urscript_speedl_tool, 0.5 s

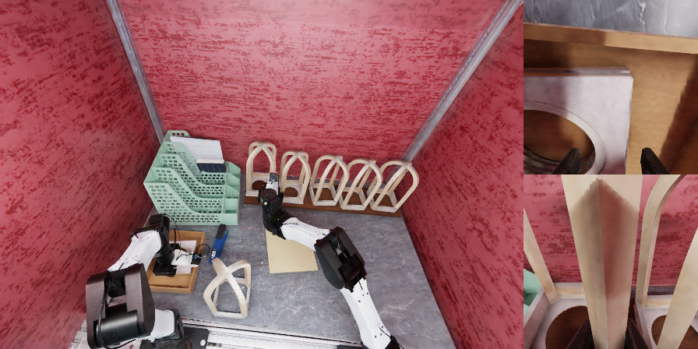R 64 720 633, 6 14 99, 100 3 -6, 21. L -302 833 311, 0 100 0, 3 0 -100, 45. Camera 872, 2 72 69, 100 -3 0

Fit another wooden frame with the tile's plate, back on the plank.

speedl(in_tool([0.002, 0.000, 0.016, 0.00, 0.00, 0.00]), a=5) # right
rq_move(255) # right
speedl(in_tool([0.001, -0.001, -0.001, 0.00, 0.00, 0.00]), a=5) # left
rq_move(123) # left
